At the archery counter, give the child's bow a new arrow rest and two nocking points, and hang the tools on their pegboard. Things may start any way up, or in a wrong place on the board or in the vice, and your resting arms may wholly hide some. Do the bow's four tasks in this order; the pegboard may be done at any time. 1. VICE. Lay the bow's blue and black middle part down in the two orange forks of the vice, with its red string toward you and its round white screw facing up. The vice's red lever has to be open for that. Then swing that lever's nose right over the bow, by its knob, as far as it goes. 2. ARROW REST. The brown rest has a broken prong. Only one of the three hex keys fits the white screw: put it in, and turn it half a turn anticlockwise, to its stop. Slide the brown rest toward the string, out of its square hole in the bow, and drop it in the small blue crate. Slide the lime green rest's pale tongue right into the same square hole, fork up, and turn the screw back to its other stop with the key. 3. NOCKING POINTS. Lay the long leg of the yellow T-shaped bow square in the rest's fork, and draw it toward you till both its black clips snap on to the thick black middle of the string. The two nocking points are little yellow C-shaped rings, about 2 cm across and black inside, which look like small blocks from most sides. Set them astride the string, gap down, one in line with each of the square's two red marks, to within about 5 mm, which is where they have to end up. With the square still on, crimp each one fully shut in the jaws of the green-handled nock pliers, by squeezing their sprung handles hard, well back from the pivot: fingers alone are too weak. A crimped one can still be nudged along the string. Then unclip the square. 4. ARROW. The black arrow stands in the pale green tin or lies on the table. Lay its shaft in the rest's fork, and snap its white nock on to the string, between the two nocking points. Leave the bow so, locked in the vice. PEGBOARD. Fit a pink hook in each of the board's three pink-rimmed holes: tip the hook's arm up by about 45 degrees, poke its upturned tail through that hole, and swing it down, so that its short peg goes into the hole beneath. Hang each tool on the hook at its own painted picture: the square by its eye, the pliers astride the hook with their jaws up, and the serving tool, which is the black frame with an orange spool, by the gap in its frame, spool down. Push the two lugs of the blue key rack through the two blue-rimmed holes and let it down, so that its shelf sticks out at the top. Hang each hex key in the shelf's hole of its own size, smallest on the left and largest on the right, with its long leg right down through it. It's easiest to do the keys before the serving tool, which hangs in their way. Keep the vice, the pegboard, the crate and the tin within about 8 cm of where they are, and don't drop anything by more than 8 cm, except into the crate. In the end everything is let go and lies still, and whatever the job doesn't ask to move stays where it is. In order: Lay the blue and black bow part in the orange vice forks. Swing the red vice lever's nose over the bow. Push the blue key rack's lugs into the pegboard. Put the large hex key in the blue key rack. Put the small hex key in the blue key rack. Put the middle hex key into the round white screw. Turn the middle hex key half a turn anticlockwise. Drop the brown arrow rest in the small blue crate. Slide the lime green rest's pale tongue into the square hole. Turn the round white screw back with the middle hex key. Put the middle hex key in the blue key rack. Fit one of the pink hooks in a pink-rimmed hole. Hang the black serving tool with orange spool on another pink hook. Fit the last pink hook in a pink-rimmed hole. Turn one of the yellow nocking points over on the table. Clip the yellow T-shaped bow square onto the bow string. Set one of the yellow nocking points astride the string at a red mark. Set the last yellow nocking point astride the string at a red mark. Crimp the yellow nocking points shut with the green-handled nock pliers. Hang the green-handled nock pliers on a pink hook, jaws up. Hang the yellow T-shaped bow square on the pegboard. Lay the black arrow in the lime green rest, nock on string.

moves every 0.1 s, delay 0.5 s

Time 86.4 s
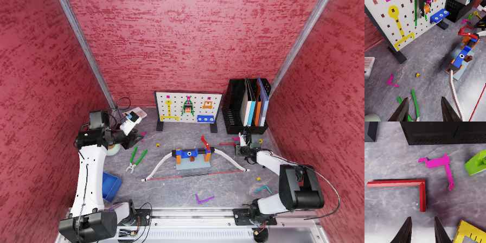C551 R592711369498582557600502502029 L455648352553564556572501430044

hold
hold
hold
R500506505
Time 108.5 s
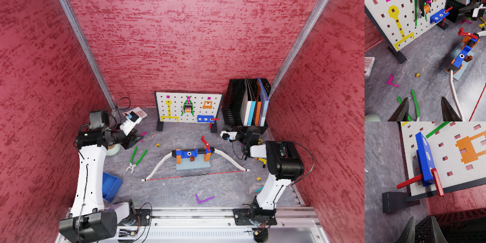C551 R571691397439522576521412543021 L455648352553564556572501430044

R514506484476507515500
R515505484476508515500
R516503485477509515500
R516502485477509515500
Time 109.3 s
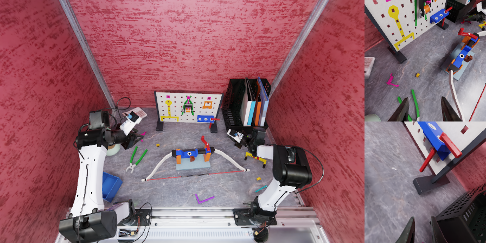C551 R579701388441544568548452573021 L455648352553564556572501430044

R512493492486509511500
R507492495492506508500
R507491496494505507500
R508490497495505506500
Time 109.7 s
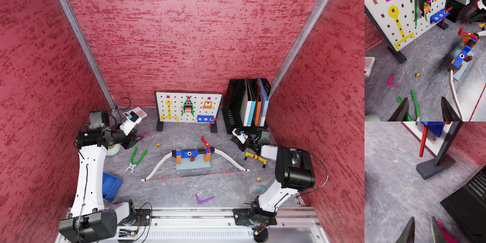C551 R585704384444553564562476574021 L455648352553564556572501430044

R509491497495505506500
R509490497495505505500
R509490498495505505500
R508489500496504504500
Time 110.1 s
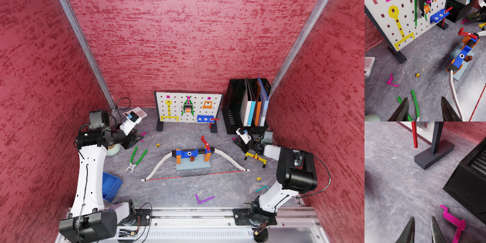C551 R588705381445557561571493570021 L455648352553564556572501430044

R506488502499503503500
R504488502
R503488503
R503489503
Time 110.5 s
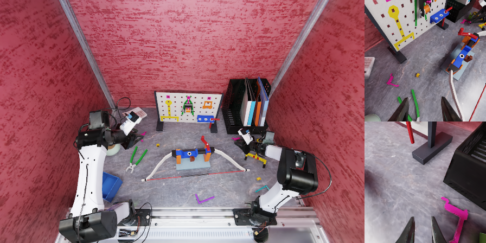C551 R590706379446560559575501566021 L455648352553564556572501430044

R503489503
R502490503
R501492503
R499495501
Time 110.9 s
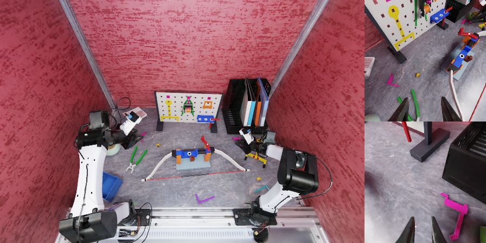C551 R591706378447561559577506564021 L455648352553564556572501430044

R498498500
R498499499
hold
hold
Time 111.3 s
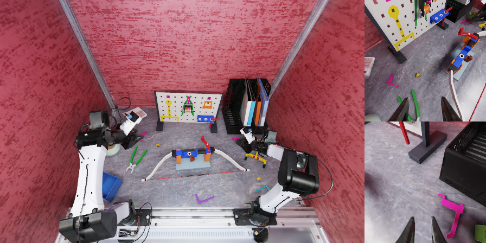C551 R592704379447560560578505563021 L455648352553564556572501430044

R506501495494504503500
R513503490488510506500
R518504486483514508505
R519505483481516509505
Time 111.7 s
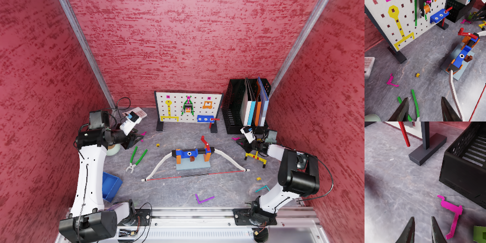C551 R592703379447559560577505563021 L455648352553564556572501430044

R518506481479517509500
R518508479477518509500
R518508477477519508500
R517508476477519508500
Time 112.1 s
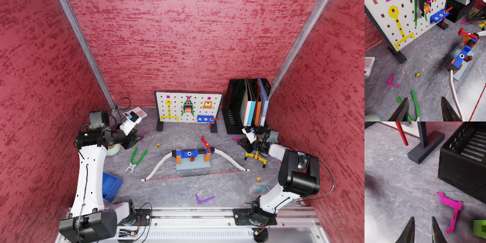C551 R594703377447561560580511559021 L455648352553564556572501430044

R516508474476520508500
R515507474476520508500
R514506473476520507500
R513506471476520507500
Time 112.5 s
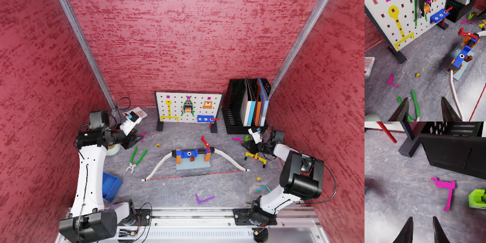C551 R600703373450566557586528542025 L455648352553564556572501430044

R512505469476519507500
R511505468476519507500
R509504467475519506500
R507503465475519506500
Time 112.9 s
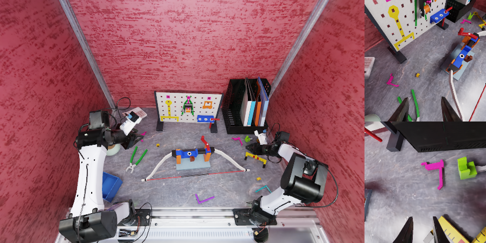C551 R605703367454573552589542519025 L455648352553564556572501430044

R505502463474519505500
R504502462474519505500
R502502460473519505500
R501502458473518505500
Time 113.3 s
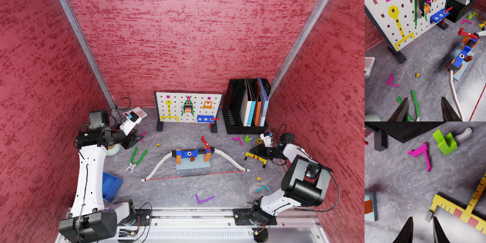C551 R609703360458579545586551492025 L455648352553564556572501430044

R499502456472518504500
R498502454472517504500
R496502453471517503500
R496502452470516503500
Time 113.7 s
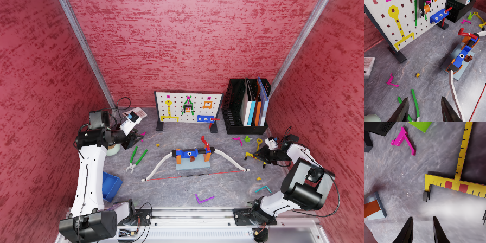C551 R611701351460584535579552466025 L455648352553564556572501430044

R496504450470515502500
R497506449469515502500
R499510448469514501500
R499513449470512501500
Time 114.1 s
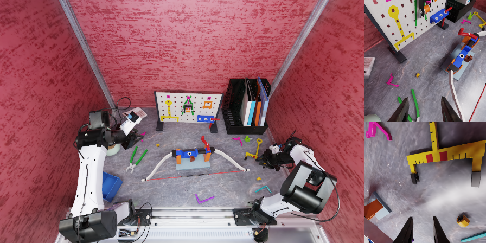C551 R612701341461589524568545443025 L455648352553564556572501430044

R497514454474509501500
R497516458477507502500
R497517463480505502500
R498516467482504502500
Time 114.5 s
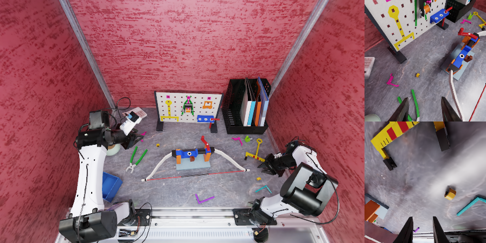C551 R612701331461592509557531424025 L455648352553564556572501430044

R497516470483502502500
R496514473484501502500
R496513474485501502500
R496513475486501502500
